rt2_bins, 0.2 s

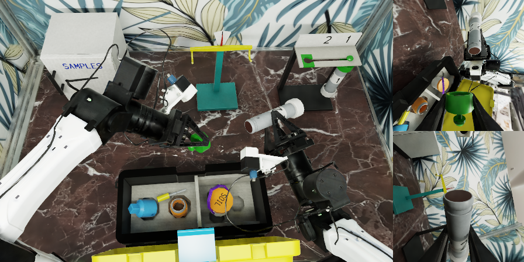R 323 -175 254, 91 37 19, -10 -23 97, 32. L 264 -9 268, -12 -84 -53, -32 -47 82, 42. Camera -3 -2 843, 45 0 -89, -1 -100 0

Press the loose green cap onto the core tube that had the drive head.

0 128 128 128 128 128 128 214 130 116 130 124 131 123 201
